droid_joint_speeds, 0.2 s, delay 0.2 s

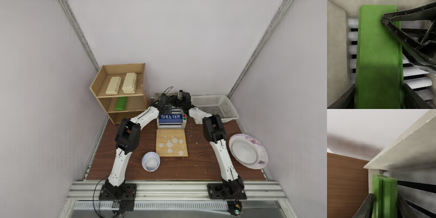R joints 19 149 117 17 -30 62, 637 4 116, 63 74 -24, 11 -39 -92, 30. L joints -31 131 109 -26 -11 -22, 540 32 101, 66 -16 -74, -11 -99 12, 70. Camera -42 39 795, 64 1 -77, 0 -100 -1

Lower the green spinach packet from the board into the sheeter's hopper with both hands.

[0.00, 0.00, 0.00, 0.00, 0.00, 0.00, 0.69, 0.00, 0.00, 0.00, 0.00, 0.00, 0.00, 0.30]
